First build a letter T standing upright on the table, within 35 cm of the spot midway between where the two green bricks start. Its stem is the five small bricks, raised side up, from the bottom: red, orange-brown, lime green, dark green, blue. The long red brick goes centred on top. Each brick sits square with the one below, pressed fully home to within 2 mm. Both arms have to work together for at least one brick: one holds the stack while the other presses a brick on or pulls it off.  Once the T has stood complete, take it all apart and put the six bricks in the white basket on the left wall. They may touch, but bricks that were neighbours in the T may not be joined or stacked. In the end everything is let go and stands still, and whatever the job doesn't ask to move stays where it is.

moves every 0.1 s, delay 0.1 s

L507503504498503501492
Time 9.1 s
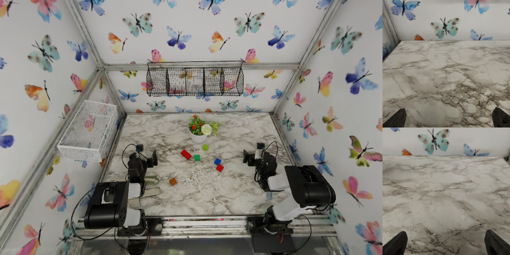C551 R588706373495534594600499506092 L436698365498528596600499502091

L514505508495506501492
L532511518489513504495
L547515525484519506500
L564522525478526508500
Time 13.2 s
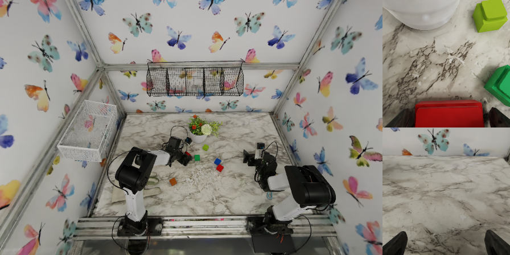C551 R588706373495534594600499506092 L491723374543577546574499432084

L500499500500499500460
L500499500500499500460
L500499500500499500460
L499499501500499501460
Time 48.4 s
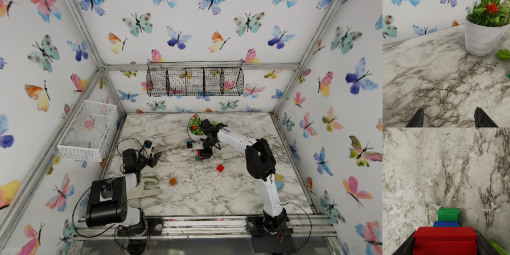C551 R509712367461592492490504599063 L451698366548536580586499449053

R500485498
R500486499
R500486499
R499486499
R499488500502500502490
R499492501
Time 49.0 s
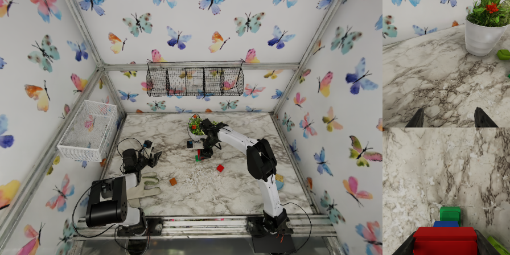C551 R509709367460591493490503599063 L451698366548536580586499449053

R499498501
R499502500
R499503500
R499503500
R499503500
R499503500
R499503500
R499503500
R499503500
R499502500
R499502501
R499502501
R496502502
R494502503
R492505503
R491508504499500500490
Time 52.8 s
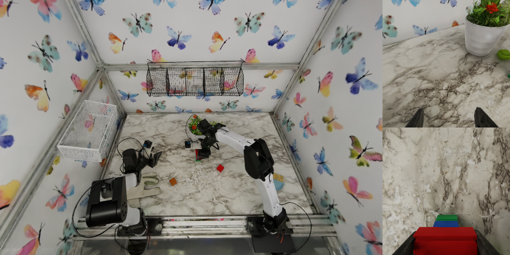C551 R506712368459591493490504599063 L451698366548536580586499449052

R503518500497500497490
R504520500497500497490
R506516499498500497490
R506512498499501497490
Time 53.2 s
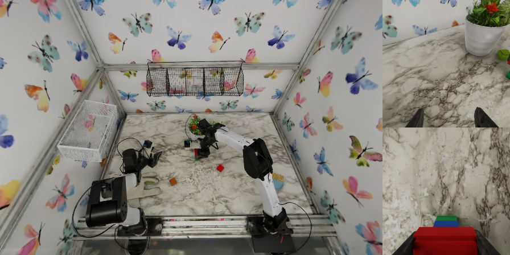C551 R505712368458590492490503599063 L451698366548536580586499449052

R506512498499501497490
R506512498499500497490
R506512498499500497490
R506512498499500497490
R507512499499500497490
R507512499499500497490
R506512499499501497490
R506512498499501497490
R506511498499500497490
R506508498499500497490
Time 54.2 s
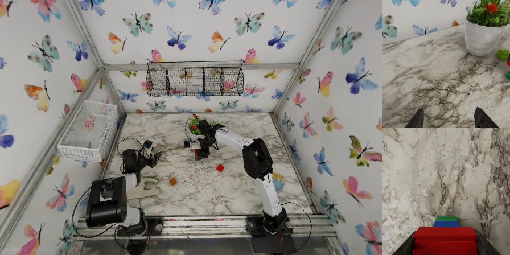C551 R505713368458590493490503599063 L451698366548536580586499449052

R505508498498500497490
R505508497498500497490
R505508497498500497490
R505508497498500497490
R505508497498500497490
R505507497498500497490
R504507497498500497490
R504507497498500497490
R503507497498500497490
R503506498
R503506498
R504506498
R504506498
R503506498
R503506498
R504506498
R504506499
R501494500499501499490
R497482501500501500490
R506467495500505500490 L509502504
R516453491500510500490 L517504508499501501500
R535444479501520501490 L539509517
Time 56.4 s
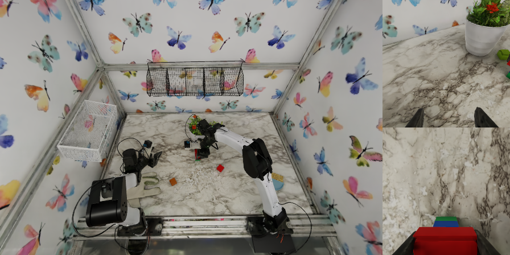C551 R506713368459591492491504599063 L452699366548536580586499449052

R549436469502527503490 L554510526499500502500
R557438469506534506490 L566510529
R554444478511538509490 L568508529503495501500
R548462484512537510490 L569508521504493500500
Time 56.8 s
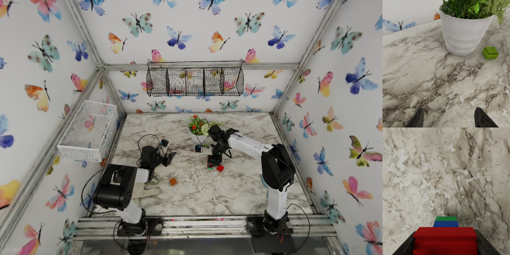C551 R525707353466594494515511598063 L473706370554542573581498441052

R542475487512535509490 L570507515505492499500
R528479497512528509490 L568507507506491497500
R516477505512521510490 L566507503507491496500
R502472515513513510490 L552507508506490496500
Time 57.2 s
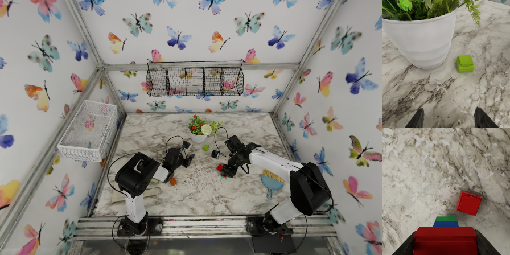C551 R544709341469595507547509588063 L504713370556542572579500439052

R494471518512508510490 L541506515506490496500
R490470518512504509490 L522501521505491496500
R490470516511503509490 L509500522504492496500
R491470514511502509490 L501498515503494497500
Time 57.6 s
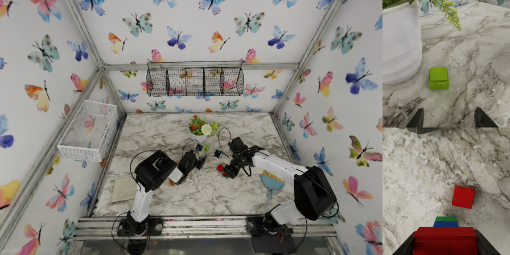C551 R545709342469594511552508585063 L516716372554539575581500441052

R491470514510502509490 L499497510502495498500
R491473512509501508490 L498497507502496499500
R493480509506501506490 L498497506502496499500
R493487506504500504490 L498497506502497499500
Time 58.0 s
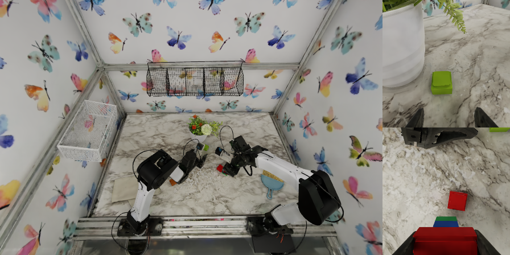C551 R544704345465592517553504585063 L516717374553538576582500443052

R495491505502500503490 L499498505501497499500
R496493503 L499498504
R498496501 L499500503
hold
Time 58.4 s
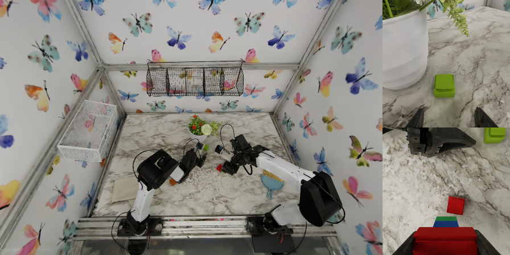C551 R543702346462591519553504585063 L516716375552536578583500445052

hold
hold
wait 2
L502503504
L504507509
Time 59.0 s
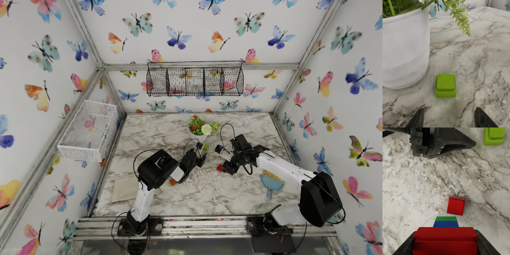C551 R542701346462590520553504585063 L516716375551536578584500445052

L507512515
L509515519
L510512519
L511508518
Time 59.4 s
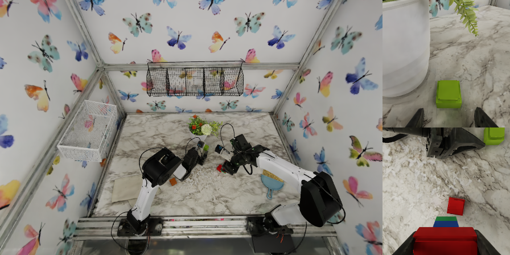C551 R542701346462590520553504585063 L518720381550536579584500446052

L510505512
L508506508499503501500
L504509502498503502500
L501511498497503503500
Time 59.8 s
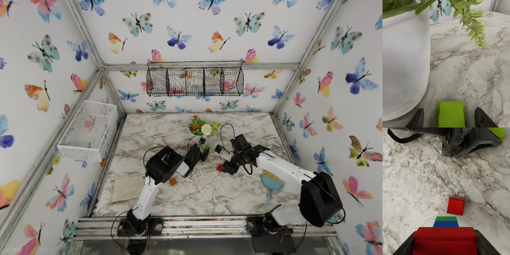C551 R542701346462590520553504585063 L521719386550533580585499447052

L500510497497503503500
L501508497497503502500
L501507497498503502500
L501507497498502502500
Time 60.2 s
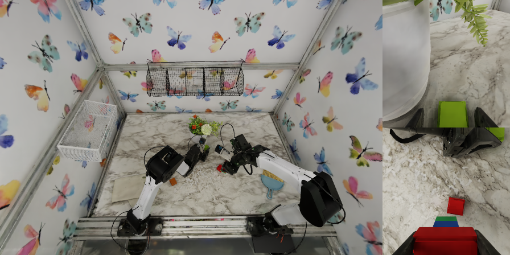C551 R542701346462590520553504585063 L521720387550534580585499447052

L501506497498502502500
L501505497
L501503498
hold
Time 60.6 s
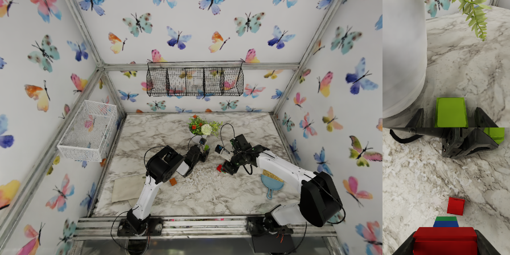C551 R542701346462590520553504585063 L521721386551536578584499445052

hold
hold
hold
L500499500500500500460
L500499500500500500460
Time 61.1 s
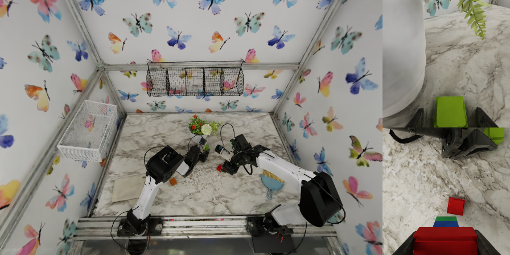C551 R542701346462590520553504585063 L521722386551536578584500445043

L500499500500500500467
L500499500500500500470
L500499500500500500470
L500500500500500500470
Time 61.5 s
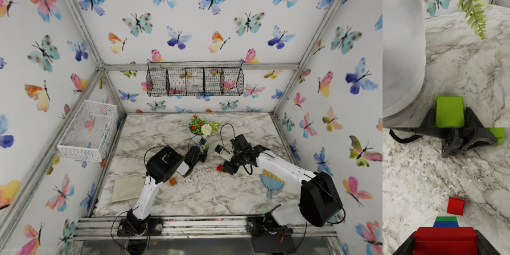C551 R543701346462590520553504585063 L521722386551536578584500445031

L498498497
L496496495
L491492484
L486488474
L482485459
L481482451
L484485448502499498490
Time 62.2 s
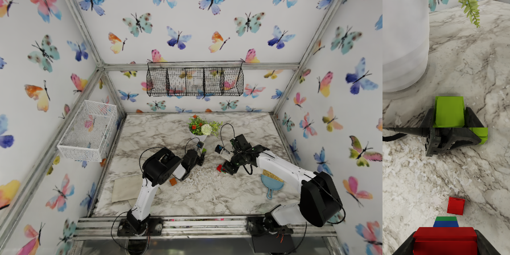C551 R543701346462590519553504585063 L516721377551539576583500444031

L484487452504498497490
L486492468505497495490
L486496479504496495490
L490497490503496496490
